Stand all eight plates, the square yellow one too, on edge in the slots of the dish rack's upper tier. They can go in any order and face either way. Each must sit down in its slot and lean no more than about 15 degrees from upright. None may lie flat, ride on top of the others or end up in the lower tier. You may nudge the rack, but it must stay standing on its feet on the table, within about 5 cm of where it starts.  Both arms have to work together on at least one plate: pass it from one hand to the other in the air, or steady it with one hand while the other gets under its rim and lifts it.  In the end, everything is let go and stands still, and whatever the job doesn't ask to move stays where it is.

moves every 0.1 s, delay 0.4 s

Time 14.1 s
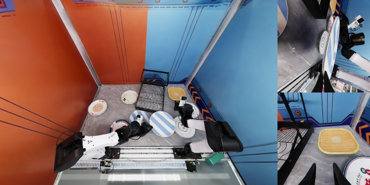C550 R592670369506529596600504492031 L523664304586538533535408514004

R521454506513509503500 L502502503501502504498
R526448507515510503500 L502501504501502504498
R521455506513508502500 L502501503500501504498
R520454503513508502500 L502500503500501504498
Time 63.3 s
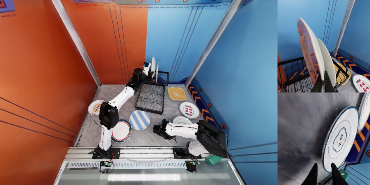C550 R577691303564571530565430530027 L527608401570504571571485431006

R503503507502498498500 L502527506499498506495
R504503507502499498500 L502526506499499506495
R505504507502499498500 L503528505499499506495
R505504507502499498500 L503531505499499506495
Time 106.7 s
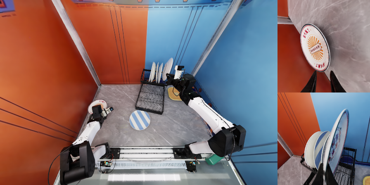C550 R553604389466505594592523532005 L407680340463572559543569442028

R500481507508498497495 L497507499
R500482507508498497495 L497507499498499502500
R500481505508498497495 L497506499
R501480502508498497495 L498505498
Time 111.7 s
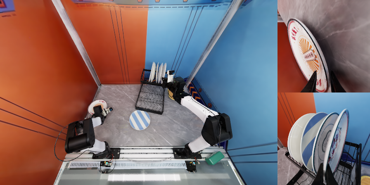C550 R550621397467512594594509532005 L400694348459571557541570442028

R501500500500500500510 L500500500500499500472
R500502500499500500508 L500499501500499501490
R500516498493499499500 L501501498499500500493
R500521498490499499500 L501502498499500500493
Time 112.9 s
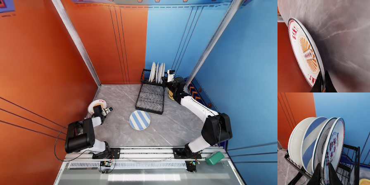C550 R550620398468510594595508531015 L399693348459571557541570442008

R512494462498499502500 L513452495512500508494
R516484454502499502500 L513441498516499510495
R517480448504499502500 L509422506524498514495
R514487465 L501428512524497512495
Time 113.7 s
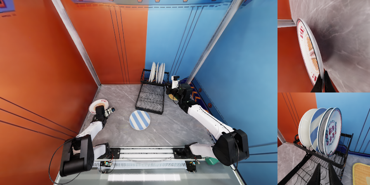C550 R555620379468513594595508531015 L408680344456564564532577445006

R502520500493499499500 L493462511516496504495
R502520500493499499500 L494461513517497504495
R502519500494500499500 L494460514517497504495
R501518500494500499500 L495461514517498504495
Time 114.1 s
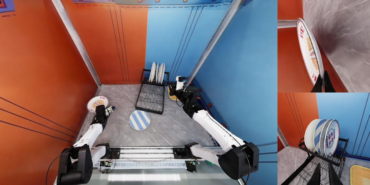C550 R557614373468508594595508532015 L409673344452557567528582450006

R500513500496500500500 L496466515515498503495
R500507500 L497471514513499502495
R500503501 L498478512510500501495
L499484509508500501495
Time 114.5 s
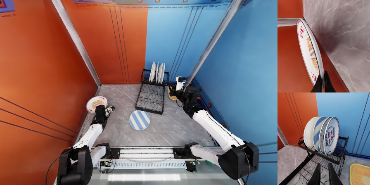C550 R558616372468511594595508531015 L408671343450556566527583451006

L500490506505500500495
L500495503
L501498501
L501501500
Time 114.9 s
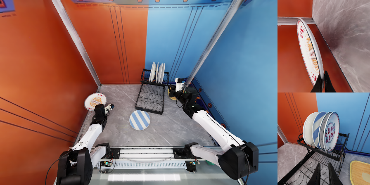C550 R558619372468513594595509531015 L407665346448548570526587459006

hold
hold
R500498500
hold
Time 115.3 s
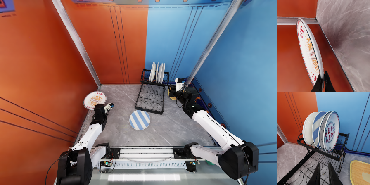C550 R558619372468514594595509531015 L407663347448546572526589462006

hold
R506505501500499495512 L510491505503504494495
R512513502499498490512 L521481510506507488495
R511514502499498490507 L521481510506507488495
R509519501498496487500 L526478511507508485495
R508523501497495484500 L528481510505509483495
R507520500497496486500 L524491506501508485495
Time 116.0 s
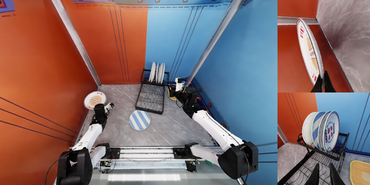C550 R559619373468514594595508531023 L408662347449546573527589463006

R509522500496496485500 L527488507501509484495
R508523499496496484500 L530485508501510482495
R507520499496496486500 L526488506501508485495
R508522500496496486500 L529483507502509483495
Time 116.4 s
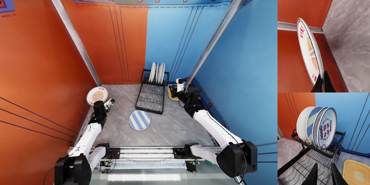C550 R564623374469517593595499532027 L415652352460543581537589471006

R509524500496496485500 L531482507501510482495
R508521500496496486500 L527485505500509484495
R508522499496496486500 L529480506501510484495
R508522499496495486500 L532480505501511484495
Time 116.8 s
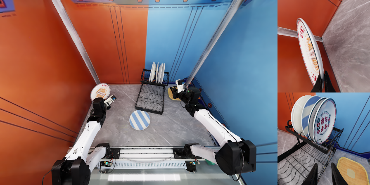C550 R567628375469523592593488534027 L422646355472543586547584473006

R508521499496496487500 L530483505500511485495
R509523500495496486500 L532480505500512484495
R509524499495495486500 L533478506500512484495
R509523499495495486500 L532481505500511485495
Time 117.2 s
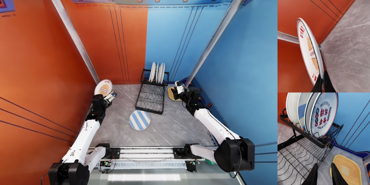C550 R571632375470528591591478536027 L429637358484541590558577474006

R510523500496495486500 L534480506500512484495
R510524500496495486500 L535481506500513483495
R509522500496495487500 L531484507499511485495
R510524499495495486500 L533482507500512484495
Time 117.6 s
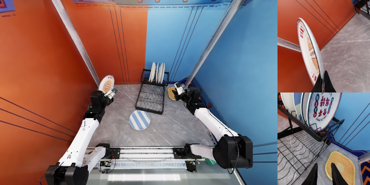C550 R575638376472534590587469539027 L437627360498538593567569474006

R511526499495494485500 L536480508501513483495
R509523499496495488500 L530485507501511486495
R511524499495495487500 L533482508502512484495
R511526499495494485500 L536478510503513482495
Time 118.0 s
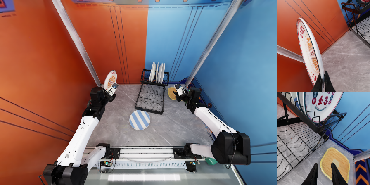C550 R579643377475539588582460541027 L446618362511533594575560471006

R508521499496495488500 L530480510503511485495
R510521499496495487500 L533476511504512483495
R511521499496494485500 L535475511505512481495
R515524500495494483500 L541473513505514479495
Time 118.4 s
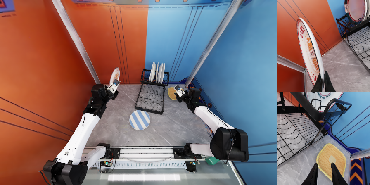C550 R584649378477544587576452544027 L454613364523529593581547465006

R516526500494494481500 L545472513505516477495
R517523500494494481500 L545472512504517477495
R517519500495494480500 L545471511504517476495
R518516501496494480500 L545472511503517477495
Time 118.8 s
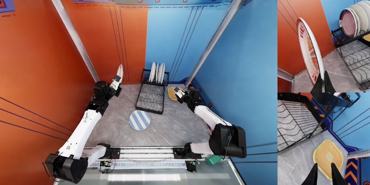C550 R588654379480549585568444548027 L462608367534522591585533460006

R517513502496494480500 L547473511502517477495
R517512502496494480500 L547474512501518478495
R517510503496494480500 L547476513501518479495
R513506503497495485500 L535481509502515485495
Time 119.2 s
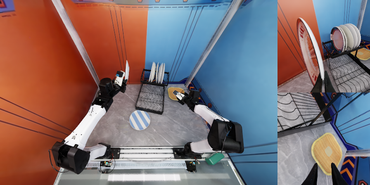C550 R593662379485556581556437554027 L475602371549511586586513450006

R512506502496495486500 L533484513501513488495
R512507502496495486500 L533485517501513490495
R511506502496495487500 L533485520501511491495
R513510502495494486500 L533493523501511495495
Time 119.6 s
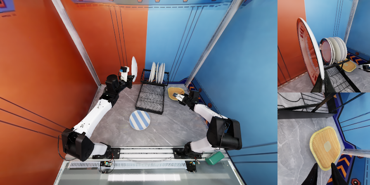C550 R598667379491561579542430559027 L489597377562500579579493439006

R514513503495494485500 L532499527500509498495
R511510503496495487500 L524501522501507500495
R510513504496495487500 L521507523500506502495
R510513505496495488500 L518511522500505504495
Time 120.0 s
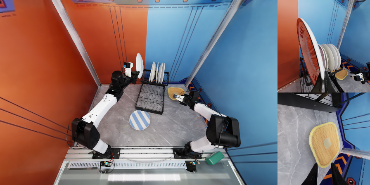C550 R601670380495564577531428562027 L498593383568494573572483432006

R510514506497495488500 L519511523500504504495
R508508505498496491500 L514514515499504505495
R507505506499497492500 L513518512498503506495
R506504506500497493500 L512519512499503506495
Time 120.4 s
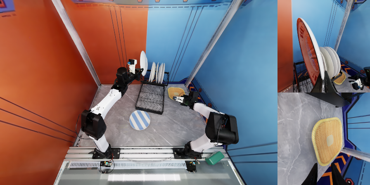C550 R605675380499567574521428566027 L505592391571492570568481429006

R506507506499497494500 L512517513500503506495
R505507505499498495500 L511518512500503506495
R505506504499498495500 L510518511500503506495
R504505504499498495500 L509517510500503506495
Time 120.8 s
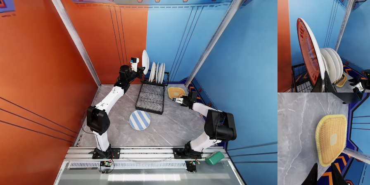C550 R607679380501569572513428569027 L508593396572493569567480428006

R504506504499498495500 L509515509500503506495
R504507503498498496500 L509515508501503506495
R503506503498498496500 L509514507501503506495
R503504502498498497500 L508514504501503506495
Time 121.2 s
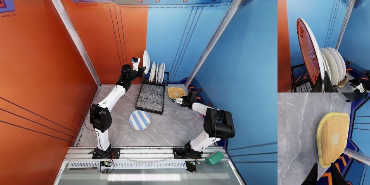C550 R608682381503569572510428569027 L510595400572494569567480428006

R502501502499499497500 L507513503501503506495
R502499502 L506512502501503505495
R501499502 L505511502501503505495
L505511502501503505495
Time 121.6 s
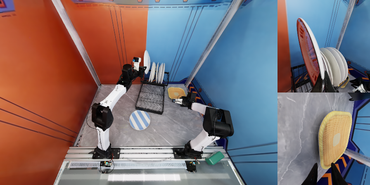C550 R608684382504570571508429570027 L511596402572495569567481428006

L505512502501503505495
L504511502500502504495
L503509501500502503495
L501505500
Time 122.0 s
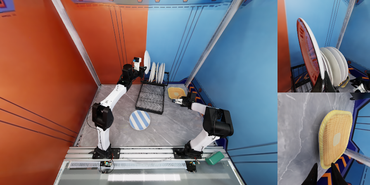C550 R609684382504570571507429570027 L511596402572496569567482428006

R500502499
R500502499 L499498499
L499497500
L499497500
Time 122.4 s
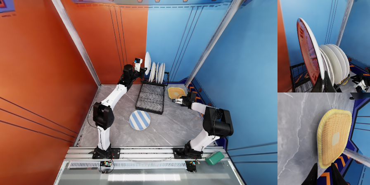C550 R609684383505570572505428569027 L513599403574498567566484427006

L499497500
L500497500
L500497500
L500497500
